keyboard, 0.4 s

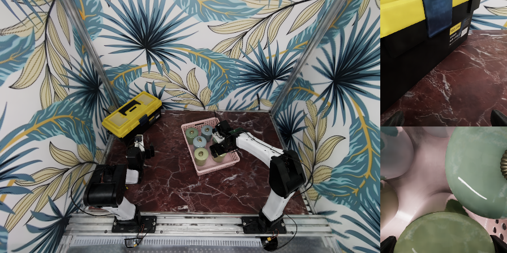R 185 801 451, -10 97 23, 91 0 41, 89. L -258 800 488, -6 34 94, 100 3 5, 89. Camera 880, 1 79 62, 100 -2 0

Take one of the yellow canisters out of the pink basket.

-
